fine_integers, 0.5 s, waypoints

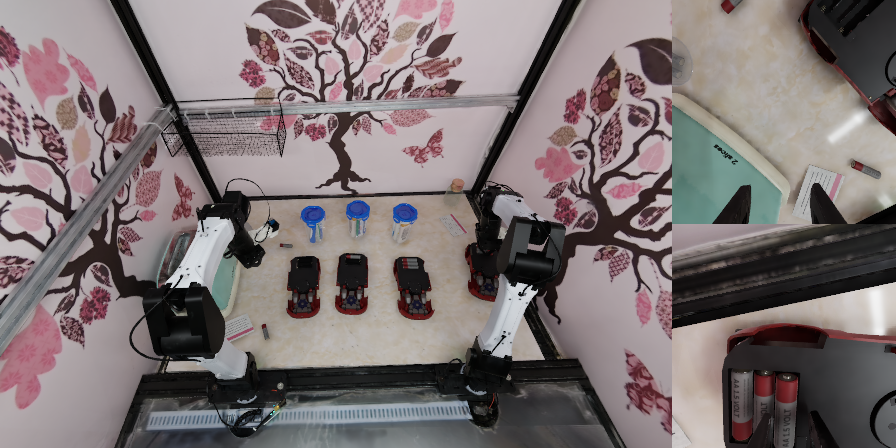R 378 -466 77, -6 -26 -96, -98 20 0, 23. L 310 304 181, 18 0 -98, -70 -70 -13, 39. Camera -150 49 860, 65 0 -76, -3 -100 -3
37801,-46642,7690,18440,-22614,2496,2271,30986,30386,18127,-28259,11835,-2572,3922

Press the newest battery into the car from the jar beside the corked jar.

38122,-47037,8924,18523,-22651,2701,0,30977,30384,18125,-28267,11842,-2572,3884
